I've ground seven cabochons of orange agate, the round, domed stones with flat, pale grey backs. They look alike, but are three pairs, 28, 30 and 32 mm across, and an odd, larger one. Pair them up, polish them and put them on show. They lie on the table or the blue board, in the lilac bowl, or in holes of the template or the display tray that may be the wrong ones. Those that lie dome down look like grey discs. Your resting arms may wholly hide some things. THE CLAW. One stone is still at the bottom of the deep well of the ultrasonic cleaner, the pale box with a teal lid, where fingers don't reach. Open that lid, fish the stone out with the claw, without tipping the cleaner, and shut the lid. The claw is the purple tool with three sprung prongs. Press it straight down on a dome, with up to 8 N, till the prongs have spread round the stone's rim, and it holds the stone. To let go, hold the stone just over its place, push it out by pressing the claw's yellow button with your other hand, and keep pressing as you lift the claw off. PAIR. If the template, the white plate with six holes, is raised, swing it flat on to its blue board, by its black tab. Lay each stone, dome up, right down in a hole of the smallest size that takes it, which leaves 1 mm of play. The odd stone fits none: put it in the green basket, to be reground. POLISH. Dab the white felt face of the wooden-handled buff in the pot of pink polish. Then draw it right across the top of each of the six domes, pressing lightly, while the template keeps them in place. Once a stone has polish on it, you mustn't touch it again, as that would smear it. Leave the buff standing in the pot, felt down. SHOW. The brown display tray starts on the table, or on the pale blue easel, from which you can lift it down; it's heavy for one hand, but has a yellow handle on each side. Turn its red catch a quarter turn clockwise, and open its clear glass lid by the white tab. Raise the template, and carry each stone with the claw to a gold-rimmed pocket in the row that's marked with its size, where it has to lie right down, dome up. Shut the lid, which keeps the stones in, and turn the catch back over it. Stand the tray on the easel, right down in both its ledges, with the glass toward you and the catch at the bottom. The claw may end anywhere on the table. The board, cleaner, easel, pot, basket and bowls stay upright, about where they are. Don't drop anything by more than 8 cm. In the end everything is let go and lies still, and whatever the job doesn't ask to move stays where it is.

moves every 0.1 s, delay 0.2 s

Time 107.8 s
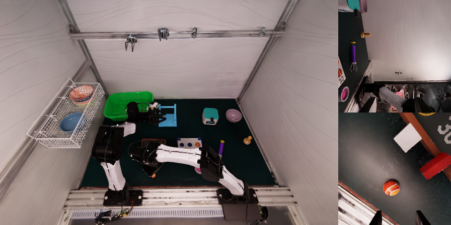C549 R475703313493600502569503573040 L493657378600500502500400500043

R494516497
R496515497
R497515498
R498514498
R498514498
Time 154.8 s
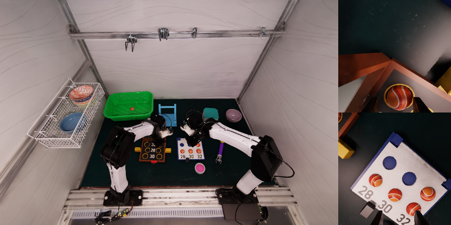C549 R530689352481596521576501565037 L483712362516598511551501414039

L499505499
L499504499
L499504499
L499504499
L499503499
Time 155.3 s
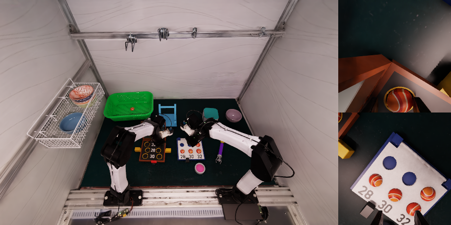C549 R530689352481596521576501565037 L483713362516598511551501414039

L499503499
L499503499
L499502499
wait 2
L500500498
L501500496
L501500496
L501500497
L501500497
L501500497
L501500497
L501500497
L501500497
L501500497
L501500497
L501500497
L501500497
L501500497
L501500497
L501500497500501501495
L501500497500501501495
L501500497500501501492
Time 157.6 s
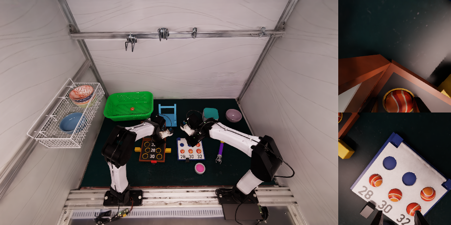C549 R530689352481596521576501565037 L483714361516598510552501414038

L500500498500500501492
L500500498500500501492
L499500499500500501492
L499500499500500501495
L499500499500500501495
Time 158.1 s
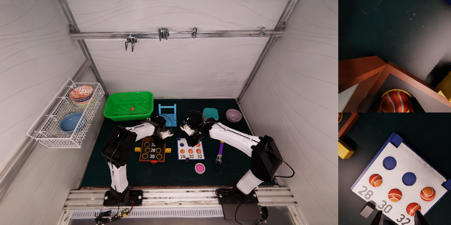C549 R530689352481596521576501565037 L483714361515598510551501414029

R515483509 L499488499500500501506
R530466517 L499476499
R542453523 L518463501503495497500
R545450519 L536451504506489493500
R537461507497495497500 L548453506509487491500
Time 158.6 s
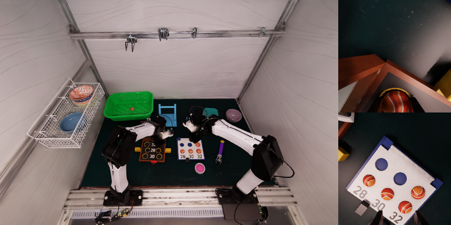C549 R535684358481595523578501563037 L484713360514599509551500414029

R529473499495494497500 L550460509509485491500
R524482495494495497500 L545470511508484492500
R516491492494495497500 L532477512507486493500
R514493494494496497500 L533483513507487494500
R514494497494497498500 L537488513507487494500
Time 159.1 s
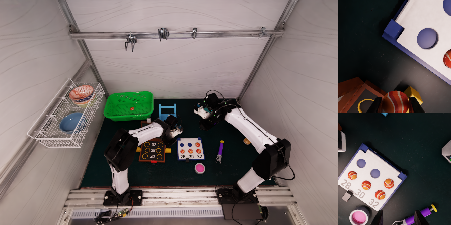C549 R549667366480595526578499563037 L501703358520597516560501420029

R515492501495498498500 L545488516508487493500
R515493501495498498500 L551487516509487491500
R512495500494498498500 L549487517509486491500
R509499497494498498500 L540488518509486492500
R506502496494498499500 L534490518509487492500
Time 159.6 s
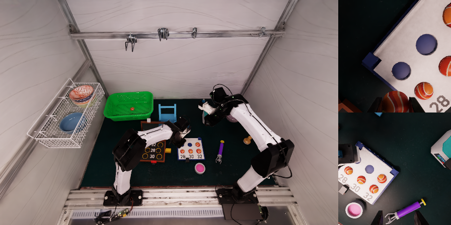C549 R554660369481595526577498563037 L516703358521595521569501428029

R504505495494498499500 L529492518508488492500
R503505496495498499500 L526492518508489492500
R501506497495498499500 L523490517508491493500
R501507496495499499500 L520490515508493494500
R500507497495499500500 L518490514507494494500
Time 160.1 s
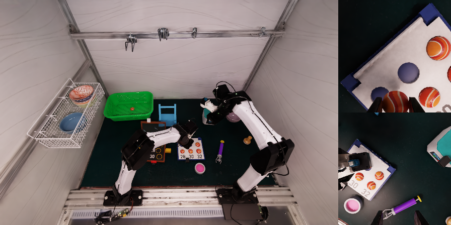C549 R557658369481595525576498564037 L527706358522593528578500437029

R500507497496499500500 L516491514507495494500
R499507497496499500500 L515492514506496495500
R499507497496499500500 L513491513506497495500
R499507497496500499500 L512493512506497496500
R499505498 L512493511506498496500
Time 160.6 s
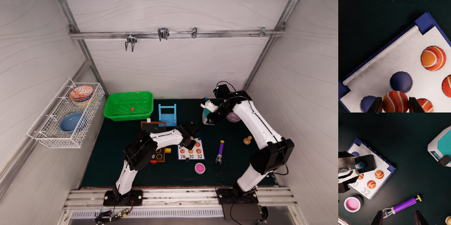C549 R557658369481595523576499565037 L530707358523592531580500440029

R499502498 L511493511505498496500
L508492511505498497500
L506491511505498497500
L506490511505499497500
L506490511504499497500
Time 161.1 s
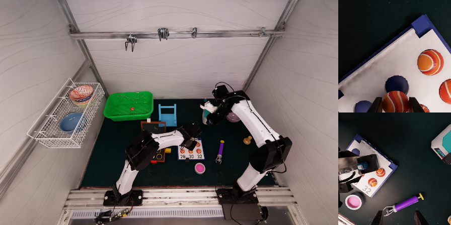C549 R557660368482596520576501565037 L532708358524592532581500441029

L506491510504499497500
L505491509504499498500
L505491508503499498500
L504493507502500498500
L503496504
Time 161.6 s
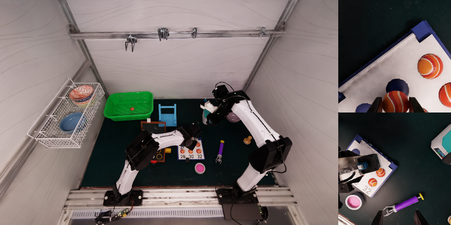C549 R557660368482596520576501565037 L532707360524591535581500442029

hold
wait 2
L500505500
L501510500
L501510500
L500512499
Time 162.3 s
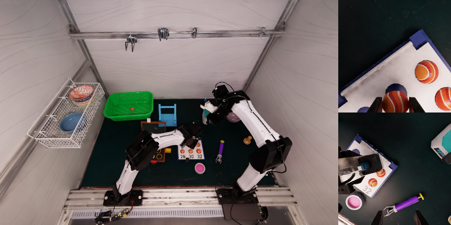C549 R557660368482596520576501564037 L534706361526590536581500442029

L499511498
L499510498
L497512497
L496513496
L494513494
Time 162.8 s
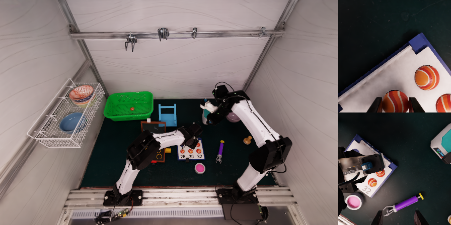C549 R557660368482596520577501564037 L535708362527589537581499442029

L493513492
L492511491
L492509491
L493505493
L495503494
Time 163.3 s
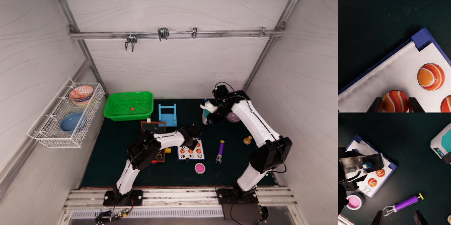C549 R557660368482596520577501564037 L534711361526589536581500442029

L496501495
L495501495
L495501495
L495501496
L495501495
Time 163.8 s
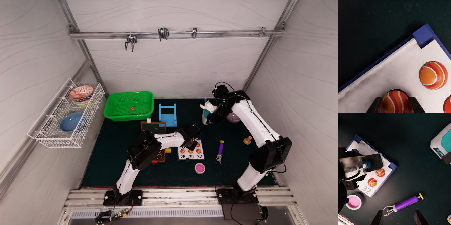C549 R557660368482596520577501564037 L534711361526589536581500442029

L495501496
L495501496
L496501496
L496501496
L496501497
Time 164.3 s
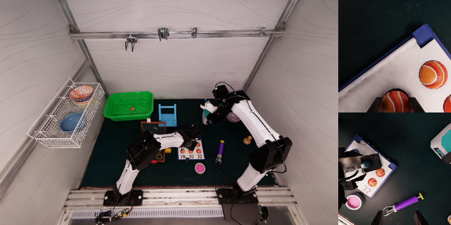C549 R557660368482596520577501564037 L533711360527589537581499442029

L497501497
L498500498
L498500498
L498500498
L498500498
L498500498
L498500498
L498500499
L498500499
L498501499
L498501499
L498501499500499501514
L498501499500499501510
L500500501501500500505
L506498505503499497500
L507498506503499497500
L507498506503500497500
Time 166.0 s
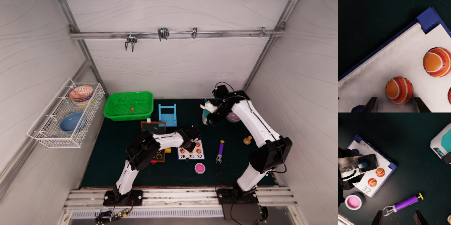C549 R557659368482596520577500564037 L531712358523591534581501441039

R503506506505506502500 L507488506503500497500
R506511511509512504500 L507478506503500497500
R510518515511517505500 L506463505502500497500
R510520522513519505500 L507448505502500497500
R508517524512517504500 L508447506503500496500
R510520529513518504500 L506461504503500496500
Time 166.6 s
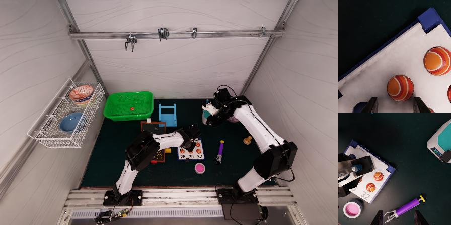C549 R559663368482594528582499558037 L530709358522592534581502442039

R512522532515519505500 L502480501
R516527534516522506500 L501492500
R517527536517523506500 L502493501
R516525539519524507500 L504492502
R516523540520524507500 L504492503
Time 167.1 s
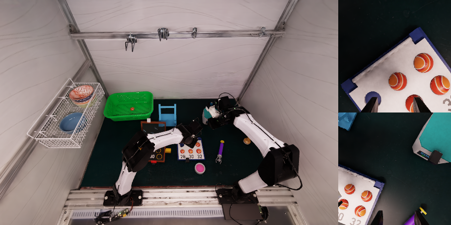C549 R563673375485589544592497538037 L531700359524590535581501442039

R515520538521524507500 L505492503
R514516536521523507500 L504493503
R511510529517518505500 L503495502
R510509527515517505500 L502497501
R510511524513516504500 L502497501
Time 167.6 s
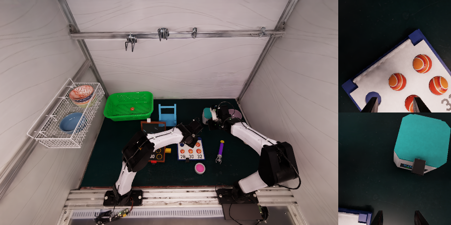C549 R568684384493578562599498513037 L532698359525590536581501442039

R511517520510515503500 L501498500
R510517513506512502500 L501498500
R509514512504509501500
R509512511503506501500
R510514510502505500500
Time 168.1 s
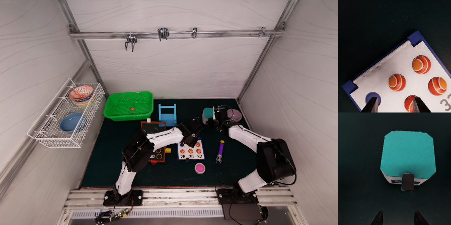C549 R571685391500569572600502498037 L532698360525590536581501442039

R509517508501504500500
R509517506500504500500
R509517505500503500500
R509517505499503499500
R507517504
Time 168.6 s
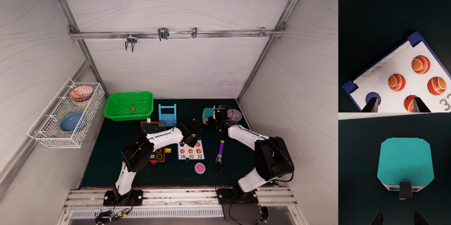C549 R572686394502566575600503495037 L532698360525590536581501442039

R505516502
R504514502
R504513502
R504513501
R504513501
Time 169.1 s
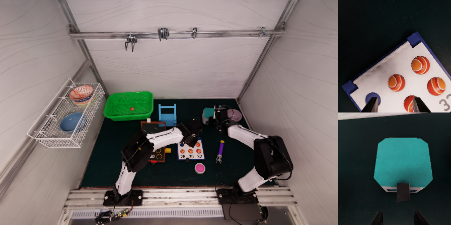C549 R573687394502566575600503494037 L532697360526590536581500442039

R504512500
R504508500
R503503500
hold
hold
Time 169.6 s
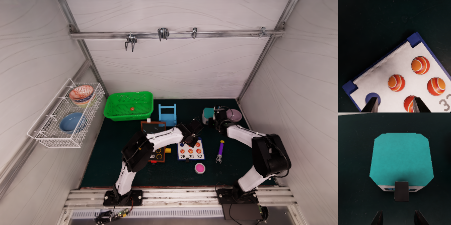C549 R574690394504567574600502493037 L532697360526590536581500442039

hold
hold
R501506504498501500500
R502510508497501500500
R503512511496502500500
R502505513
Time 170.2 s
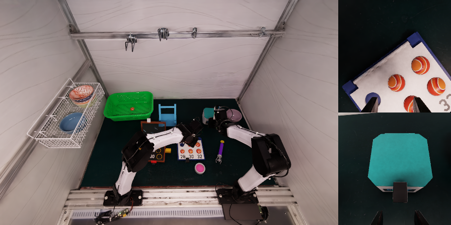C549 R574691395504568573600502493037 L532697360526590536581500442039

R500498513500501500500
R499497512
R499499512
R500500511
R500497510
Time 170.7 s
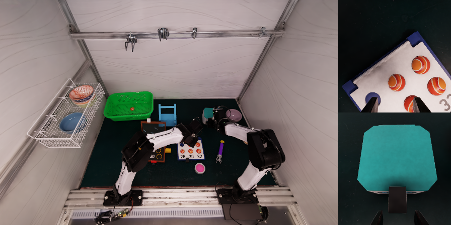C549 R575697397506571570600500491037 L532698360525590536581500442039

R499495511
R499494512
R498494511
R498493509
R498492508
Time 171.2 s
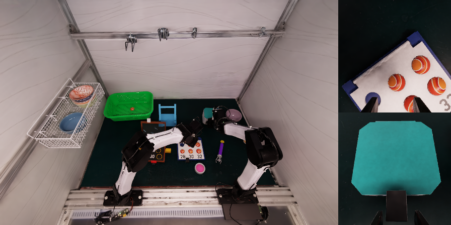C549 R576699399507572570600500490037 L532698360525590536581500442039

R498492508
R498492508
R498493507
R498496504
R499500501
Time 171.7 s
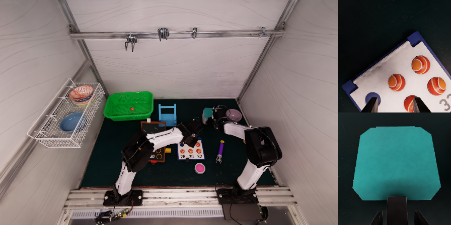C549 R575697400507570571599501490037 L532698360525590536581500442039

hold
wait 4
R500500499499500500495
R500501499499500500495
R499500499499500501495
R500500499499500501495
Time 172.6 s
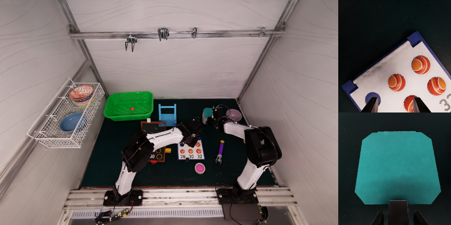C549 R575697401506570571600501490033 L532698360525590536581500442039

R500500499499500500495
R500500499499500500495
R499500499500500500495
R499500500500500500495
R500500500500500500495
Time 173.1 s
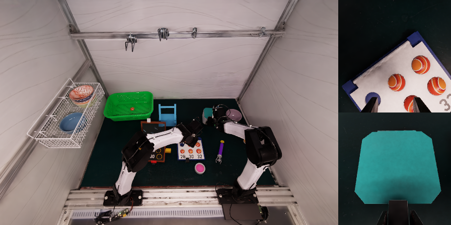C549 R575697401506570571600501490026 L532698360525590536581500442039

R500500500500500500495
R499500500500500500495
R500500500500500500495
R501500500500501500495
R501500500500501500495
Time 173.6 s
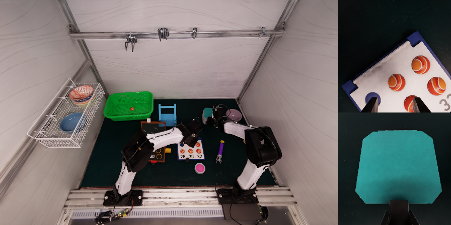C549 R575697401506571571600501491020 L532698360525590536581500442039

R501496496497500499508
R503492492493500498500
R504480495493500498500
R503470498494500499500
R504462505497500499500
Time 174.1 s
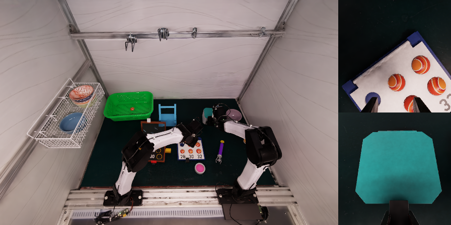C549 R575695401506573568600500491020 L532698360525590536581500442039

R504456513
R505453522
R505455528503499499500
R505464533
R505472536
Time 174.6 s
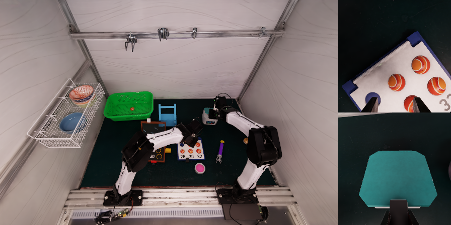C549 R576682406506576565600500491020 L532698360525590536581500442039

R506478540502500499500
R506484542
R506492541
R505498539500499500500
R504503527
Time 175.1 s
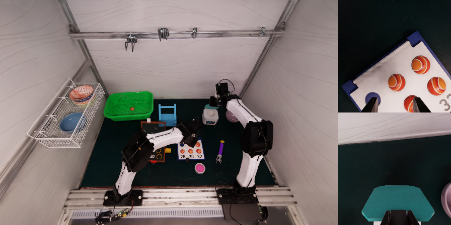C549 R577669424506573568600501491020 L532698360525590536581500442039

R503506521499500500500
R503508518499500500500
R503508521
R503508515
R502508512500500500500
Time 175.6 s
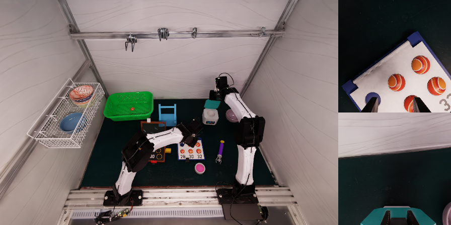C549 R578668433506572569600501491020 L532698360526590536581500442039

R502508510
R502508512
R502508514
R502508511
R502507509501500500500
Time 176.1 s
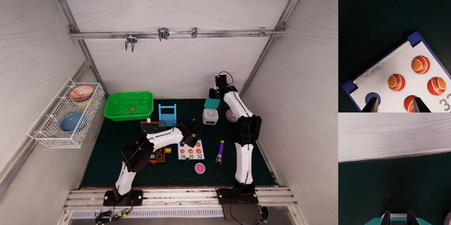C549 R579668438506572569600501490020 L532698360526590536581500442039

R501506510
R502506509
R502505509502500501500
R501504506
R501504506502500501518
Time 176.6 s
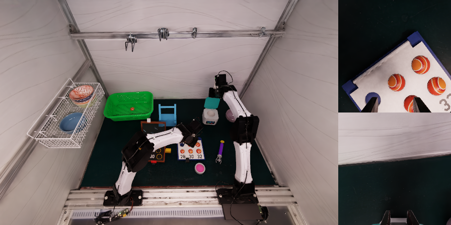C549 R579668440506572570600501490020 L532698360526590536581500442039

R501504506502500500518
R501505505502500500511
R501506504
R501507503
R501505502
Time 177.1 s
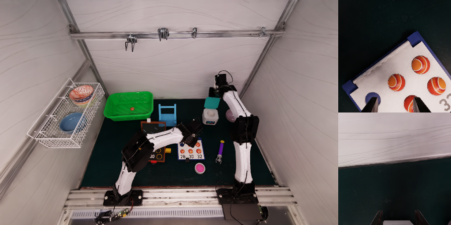C549 R579668441506570571600501490037 L532698360526590536581500442039

R501503502
R501503501
R500503500
R500503500
R500503499
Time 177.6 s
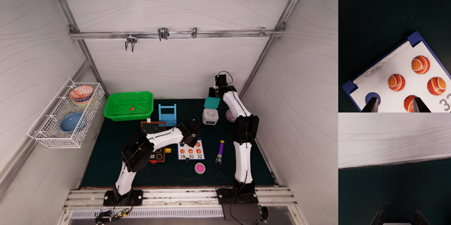C549 R579669442506570572600501490037 L532698360526590536581500442039

hold
hold
hold
hold
hold
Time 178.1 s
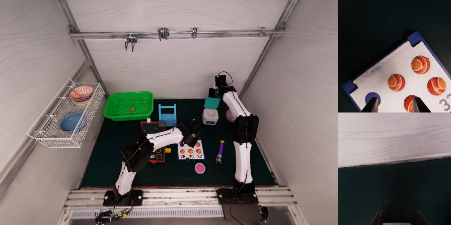C549 R579670442506570571599501490037 L532698360526590536581500442039

R497489494
R495479488
R496469476497500501500
R498458465495501502500
R500463457493503504500
R501470452491504505500
R502484450489505506500
R502501450487505506500
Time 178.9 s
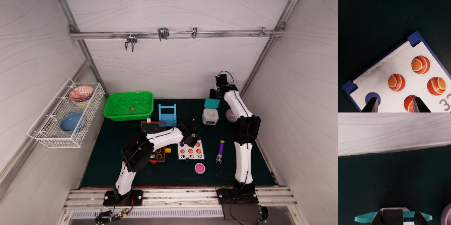C549 R580668434507577564599500489037 L532698360526590536581500442039

R501512450486505506500
R500512450486505506500
R499500462492504506500
R499495463494504505500
R500496461494505505500
